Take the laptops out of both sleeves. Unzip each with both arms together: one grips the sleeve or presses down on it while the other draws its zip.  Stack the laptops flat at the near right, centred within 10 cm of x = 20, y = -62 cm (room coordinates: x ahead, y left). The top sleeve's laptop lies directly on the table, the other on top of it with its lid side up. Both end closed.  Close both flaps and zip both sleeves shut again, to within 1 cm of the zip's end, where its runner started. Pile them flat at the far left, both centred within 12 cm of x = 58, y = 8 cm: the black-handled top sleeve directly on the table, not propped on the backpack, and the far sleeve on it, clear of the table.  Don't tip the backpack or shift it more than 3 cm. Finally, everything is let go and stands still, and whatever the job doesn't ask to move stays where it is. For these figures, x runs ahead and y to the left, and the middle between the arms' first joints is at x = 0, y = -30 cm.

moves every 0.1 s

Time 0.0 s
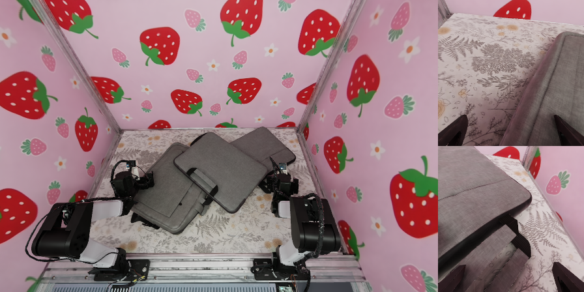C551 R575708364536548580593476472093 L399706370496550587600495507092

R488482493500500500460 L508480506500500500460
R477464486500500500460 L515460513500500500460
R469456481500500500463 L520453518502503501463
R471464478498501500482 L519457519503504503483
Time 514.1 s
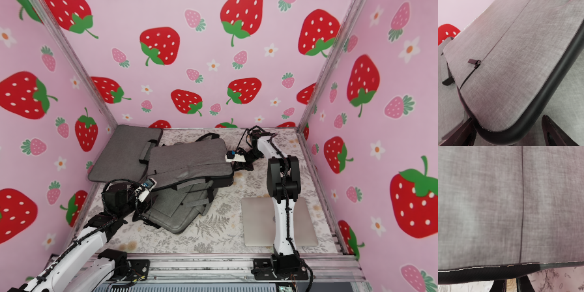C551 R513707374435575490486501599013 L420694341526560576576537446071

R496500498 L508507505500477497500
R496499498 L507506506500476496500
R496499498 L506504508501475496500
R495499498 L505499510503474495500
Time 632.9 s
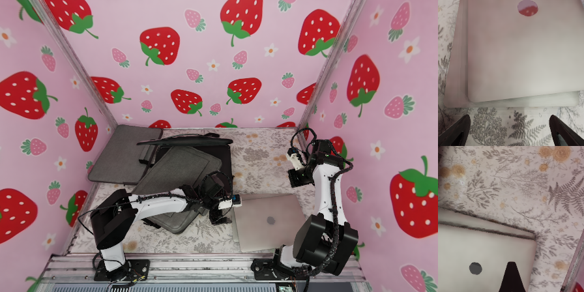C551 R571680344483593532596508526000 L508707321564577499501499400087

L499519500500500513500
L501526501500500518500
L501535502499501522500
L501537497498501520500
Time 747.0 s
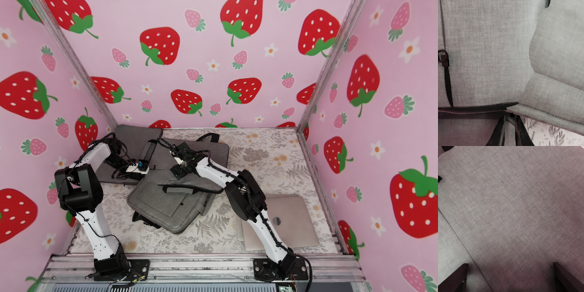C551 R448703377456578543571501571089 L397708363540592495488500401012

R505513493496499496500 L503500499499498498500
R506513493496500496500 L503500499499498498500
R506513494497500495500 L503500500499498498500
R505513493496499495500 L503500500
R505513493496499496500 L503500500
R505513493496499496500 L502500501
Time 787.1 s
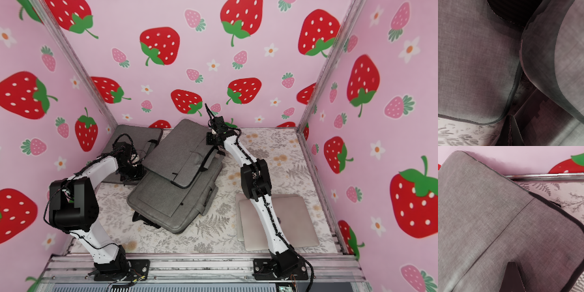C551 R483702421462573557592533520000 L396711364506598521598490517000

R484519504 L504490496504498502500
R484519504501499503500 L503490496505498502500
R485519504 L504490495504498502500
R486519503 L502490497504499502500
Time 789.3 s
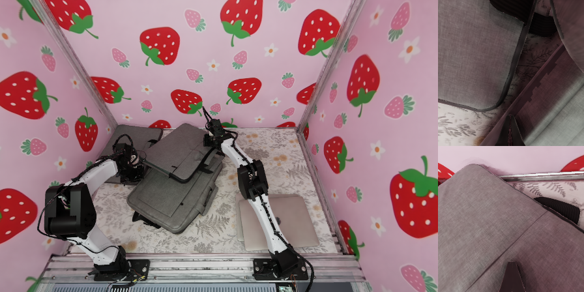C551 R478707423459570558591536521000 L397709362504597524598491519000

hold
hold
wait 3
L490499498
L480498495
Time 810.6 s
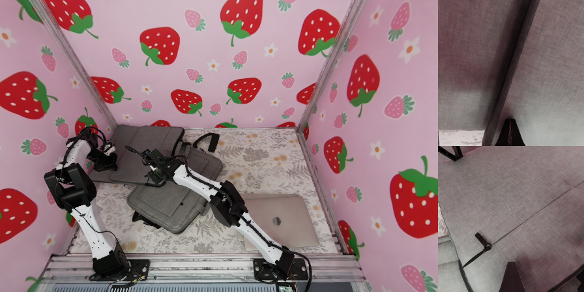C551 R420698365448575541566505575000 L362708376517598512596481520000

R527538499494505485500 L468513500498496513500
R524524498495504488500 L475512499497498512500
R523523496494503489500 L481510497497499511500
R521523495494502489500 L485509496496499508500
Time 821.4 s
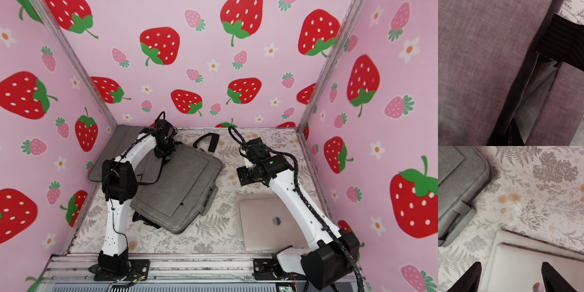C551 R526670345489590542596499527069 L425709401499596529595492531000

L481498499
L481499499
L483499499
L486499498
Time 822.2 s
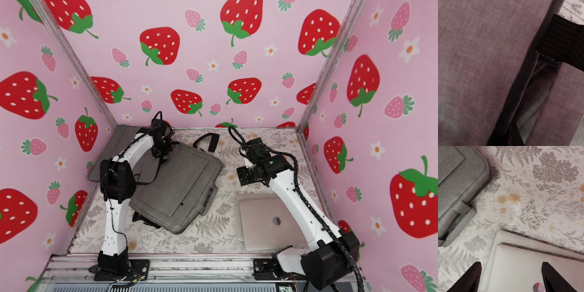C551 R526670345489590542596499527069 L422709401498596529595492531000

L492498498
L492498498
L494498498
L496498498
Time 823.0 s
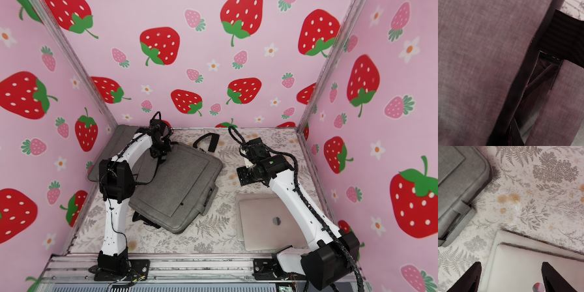C551 R526670345489590542596499527069 L420710401497596527595494531000

L500497500
L501497501
L501497501
L501497501
L501497501
L501497501
L496499502
L490500503
L485501504
L482503504
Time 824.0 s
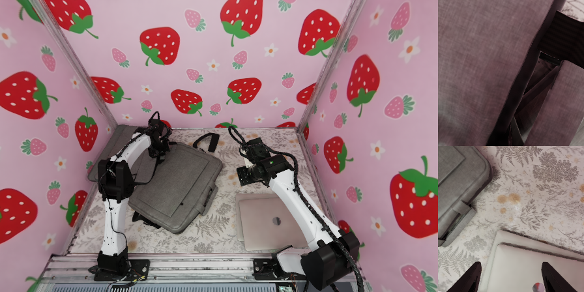C551 R526670345489590542596499527069 L417709401496596527595495531000

L482505505
L485507505
L487507506
L488508506502502498500
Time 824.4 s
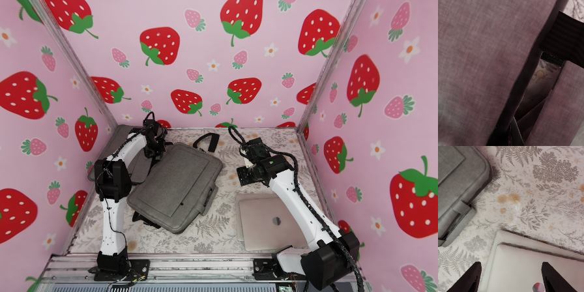C551 R526670345489590542596499527069 L411711401496596527595495532000

L488507507502502498500
L488507507501502498500
L493504507502502498500
L495504507502502498500
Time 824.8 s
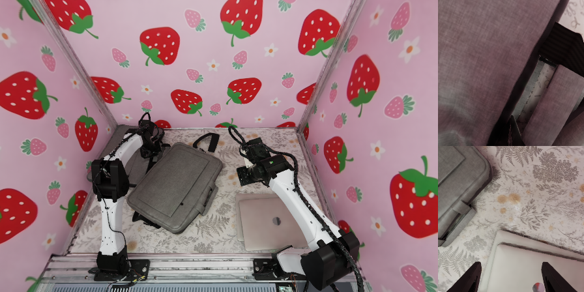C551 R526670345489590542596499527069 L406711402495596526594496532000

L497505508502502498500
L497505507502502498500
L494505508502502498500
L492505508502502498500
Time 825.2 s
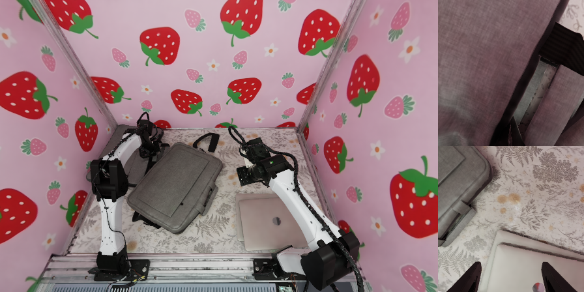C551 R526670345489590542596499527069 L404711402496596527595496532000

L492506508
L494506508
L498506507
L501506507
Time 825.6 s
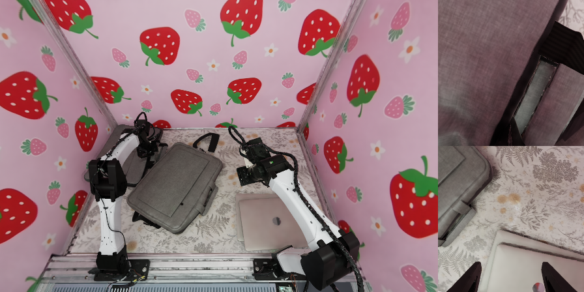C551 R526670345489590542596499527069 L402711402496596527595495531000

L502506507
L502506507
L502506507
L502506507
L502506506
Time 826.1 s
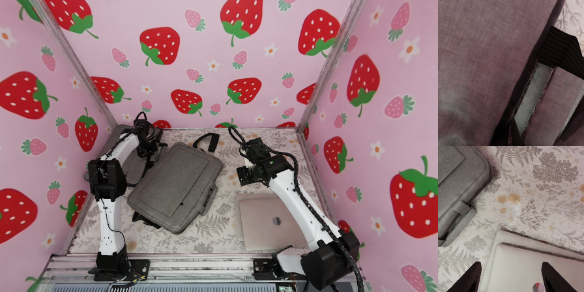C551 R526670345489590542596499527069 L402711403497596529595494531000

L502506504
L502507502
L502506500
L501504499
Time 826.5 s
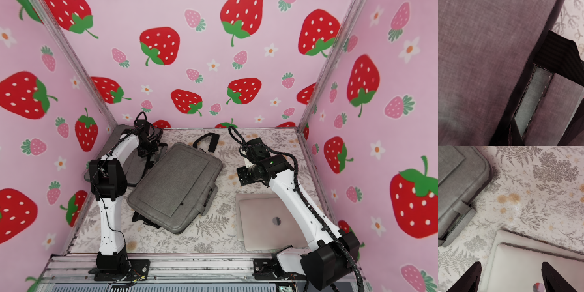C551 R526670345489590542596499527069 L403712404498596529595493530000

L501502499
hold
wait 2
L506496498
L511493497
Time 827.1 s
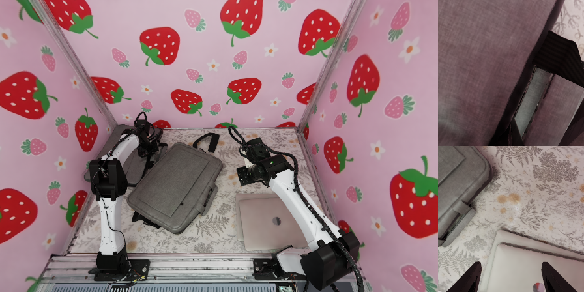C551 R526670345489590542596499527069 L403712404498596529595493530000

L512480493
L510469489
L509457484
L507446481
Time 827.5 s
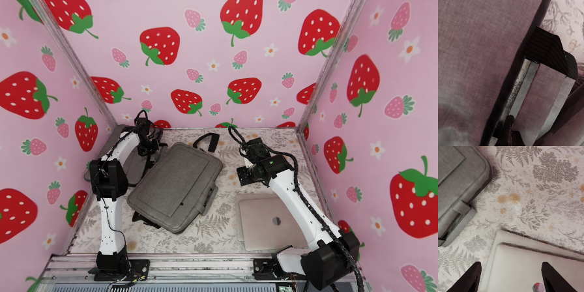C551 R526670345489590542596499527069 L404708403498596527595494529000

L505452483
L505459488
L505470492
L505479493
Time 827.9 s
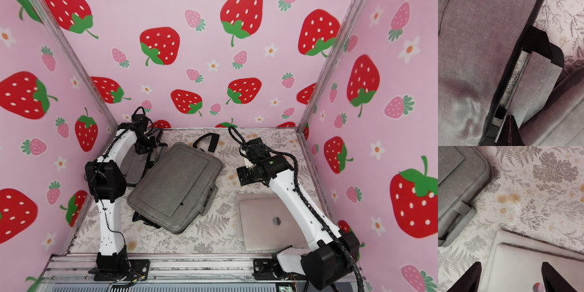C551 R526670345489590542596499527069 L404702400498596526595494530000

L505481494
L505481496
L504482497
L502486498
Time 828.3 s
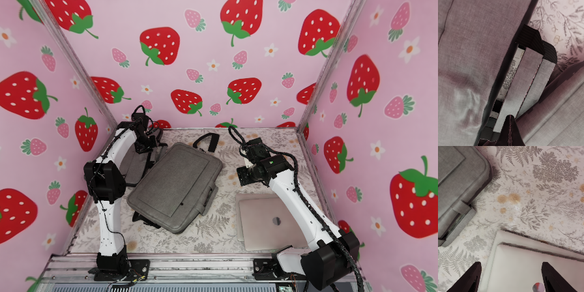C551 R526670345489590542596499527069 L405698399498596528595494530000

L500493499
hold
L499504499
L499504500
L500504500
L500504500
L500504500
L500504500
L500504500
L500503500
L500503500
L496497487502501501540
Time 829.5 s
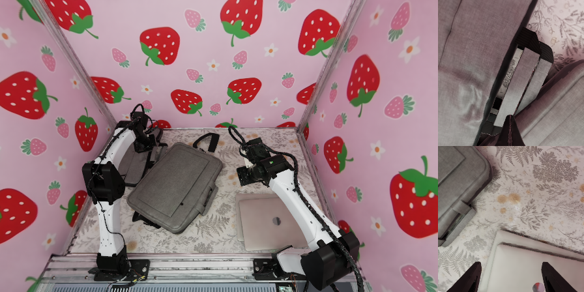C551 R526670345489590542596499527069 L405697399497596528595494531007

L492490475505502502540
L490481470508502502540
L489463477516503502540
L487459481520504503534
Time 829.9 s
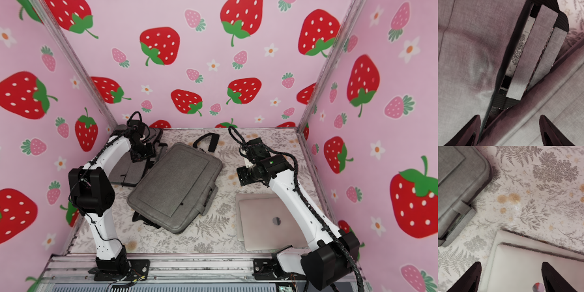C551 R526670345489590542596499527069 L404695385497595530596494529072

L485468481517504503514
L483475479516504504500
L482480478515503504500
L483483477513503504500
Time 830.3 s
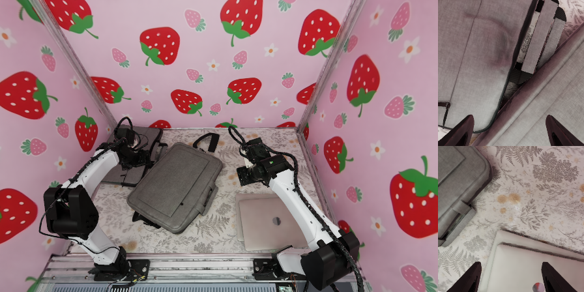C551 R526670345489590542596499527069 L400690373496592540596493526079

L483480477513502505500
L483481476513502505500
L483484475511501505500
L482485473511501505500
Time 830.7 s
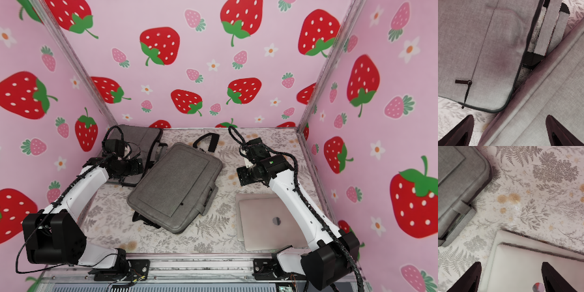C551 R526670345489590542596499527069 L396687362493588548597494525079

L481485473511501506500
L483488473510501506500
L482487472510501506500
L482488473509501505500
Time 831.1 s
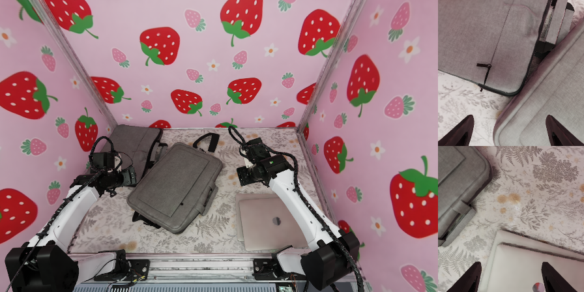C551 R526670345489590542596499527069 L391685350489583554597497525079

L483490474508501505500
L489492485506502504500
L492494488505503503500
L493497489504503502500
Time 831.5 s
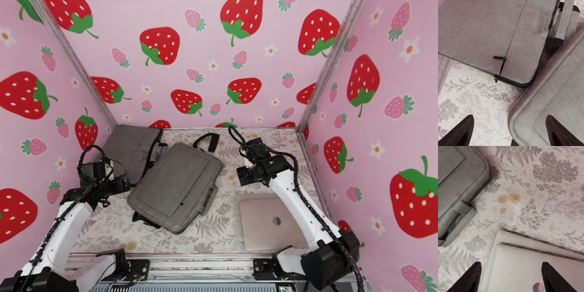C551 R526670345489590542596499527069 L386683343484580558596499527079

L492497487504502502500
L495495490505502502500
L497495492504503501500
L497497494503503501500
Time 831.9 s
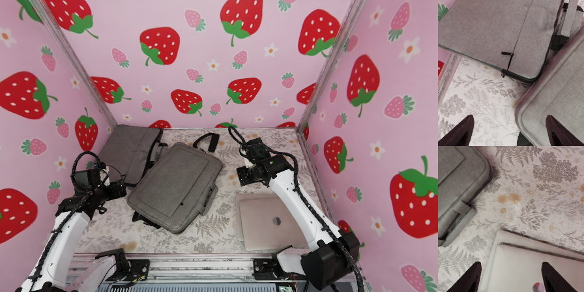C551 R526670345489590542596499527069 L384682338483577561596500527079

L497497494502503501500
L498498494502503501500
L498498494502503500500
L499499495502503500500
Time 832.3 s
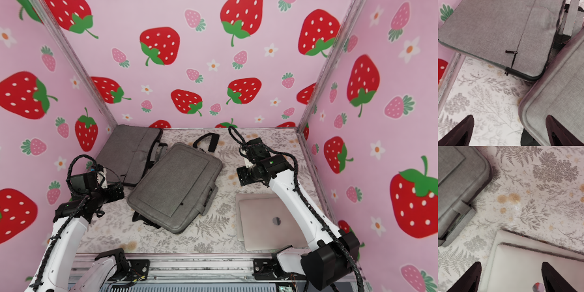C551 R526670345489590542596499527069 L383682336482576562596501527079

L500499498
L502499500501503500500
L502499501
L501499501
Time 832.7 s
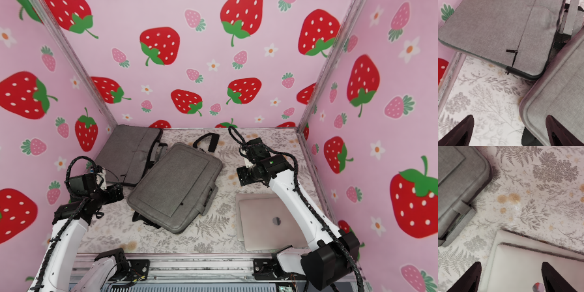C551 R526670345489590542596499527069 L383682335482576562596501527079

L501499501
L501498501
L501498501
hold
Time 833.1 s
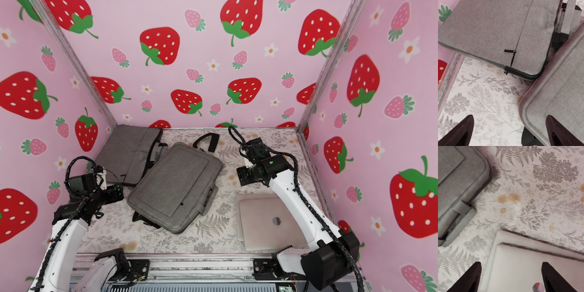C551 R526670345489590542596499527069 L383682335483576563597501525079

hold
hold
hold
hold
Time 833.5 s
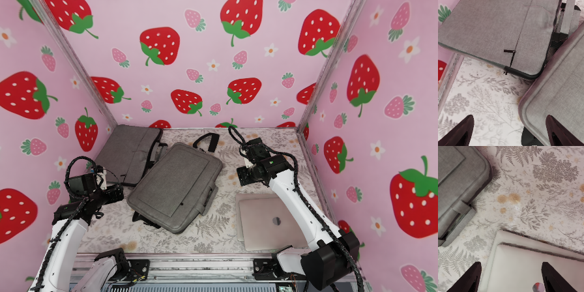C551 R526670345489590542596499527069 L383682335484576563597500525079

hold
hold
hold
hold
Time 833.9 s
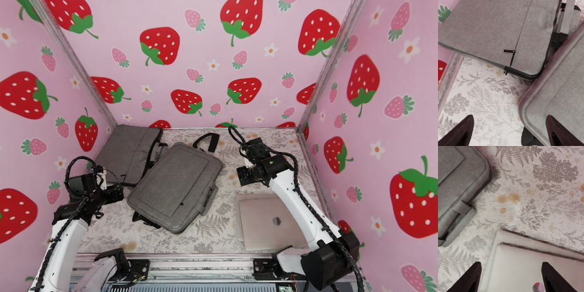C551 R526670345489590542596499527069 L383682335484576563597500525079

hold
hold
hold
hold
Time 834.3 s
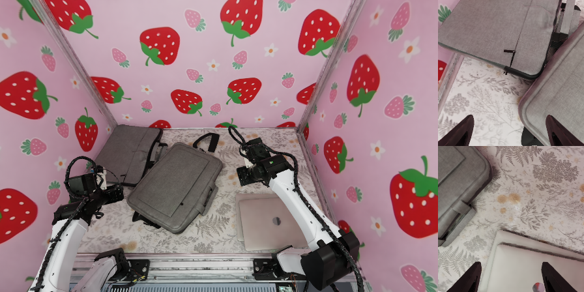C551 R526670345489590542596499527069 L383682335484576563597500525079

done
